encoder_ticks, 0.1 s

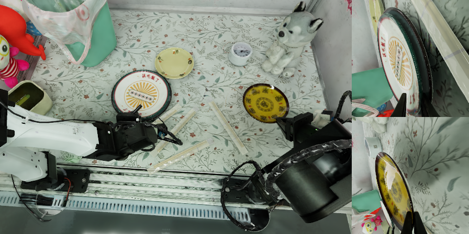R joints -55 73 30 -43 -51 8, 210 -380 73, 67 38 -63, -55 -31 -77, 2. L joints -70 91 31 -5 -50 32, 213 86 43, 81 -1 -58, -58 1 -81, 20. Camera -98 -76 717, 43 3 -90, 6 -100 -1
1424,2875,2393,1556,1465,2145,2,1247,3082,2402,1988,1482,2411,20

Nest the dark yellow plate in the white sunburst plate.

1426,2871,2391,1557,1464,2145,0,1247,3082,2402,1988,1482,2411,20
